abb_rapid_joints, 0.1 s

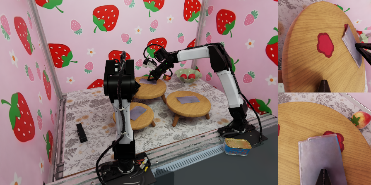R joints 28 122 102 -30 -11 -13, 484 -11 138, 47 47 -74, 71 -71 0, 0. L joints -19 89 47 9 15 -46, 395 125 132, 67 -51 -54, 3 -71 71, 0. Camera -410 397 612, 81 -30 -51, -35 -94 -1
T_ROB_R: MoveAbsJ [28.0,122.0,102.3,-29.7,-11.1,-13.1], vmax, fine, tool0;
T_ROB_R: g_MoveTo 0.0;
T_ROB_L: MoveAbsJ [-18.9,89.3,46.7,8.5,15.3,-46.5], vmax, fine, tool0;
T_ROB_L: g_MoveTo 0.0;

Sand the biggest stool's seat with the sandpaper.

T_ROB_R: MoveAbsJ [27.6,127.0,108.2,-28.8,-11.2,-12.9], vmax, fine, tool0;
T_ROB_L: MoveAbsJ [-19.3,90.1,46.3,5.3,14.2,-46.5], vmax, fine, tool0;
